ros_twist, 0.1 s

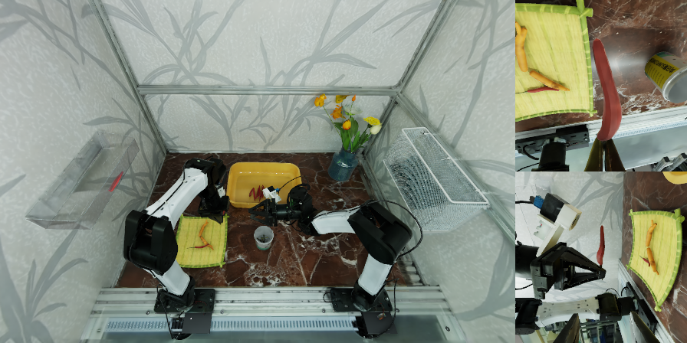R 254 72 170, 0 99 -12, -3 -12 -99, 43. L 232 191 165, -20 -17 -97, 1 -99 17, 2. Camera -128 59 868, 64 -1 -76, 0 -100 0

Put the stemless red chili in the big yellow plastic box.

right_twist: {linear: {x: 0.020, y: 0.148, z: -0.013}, angular: {x: -0.01, y: 0.16, z: -0.01}}
right_gripper: {position: 0.044}
left_twist: {linear: {x: 0.000, y: 0.000, z: 0.000}, angular: {x: 0.00, y: 0.00, z: 0.00}}
left_gripper: {position: 0.000}
